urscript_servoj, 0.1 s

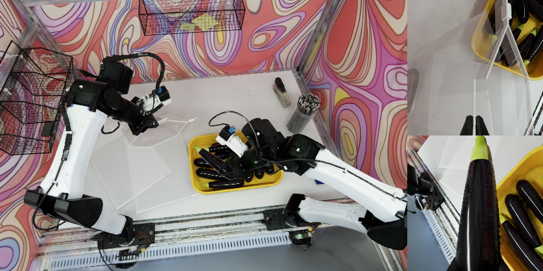R joints 48 58 60 -52 -22 15, 135 -61 226, 12 69 -71, 68 -58 -45, 32. L joints -20 90 108 -88 20 42, 279 145 293, 19 -43 -88, -91 -42 1, 1. Camera -114 14 865, 50 -3 -86, -10 -99 -3
servoj([0.8391, 1.0187, 1.0405, -0.9038, -0.3771, 0.2581]) # right
rq_move(165) # right
servoj([-0.3457, 1.5682, 1.8919, -1.5332, 0.3534, 0.7382]) # left
rq_move(252) # left

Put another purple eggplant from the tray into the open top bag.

servoj([0.9467, 1.1153, 1.2469, -0.9964, -0.2894, 0.6069]) # right
rq_move(196) # right
rq_move(255) # left
